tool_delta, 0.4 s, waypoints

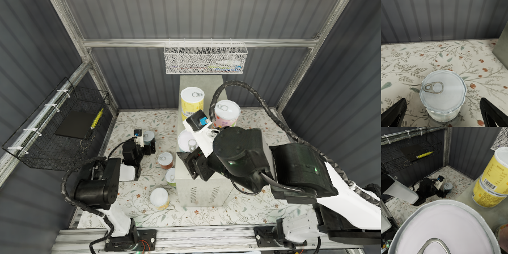R 0 352 224, -63 45 63, 70 -3 72, 73. L -253 714 494, 7 31 95, 100 1 -7, 91. Camera 794, 0 77 63, 100 1 0

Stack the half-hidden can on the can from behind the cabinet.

R497511493499505502459 L500500500500500500501
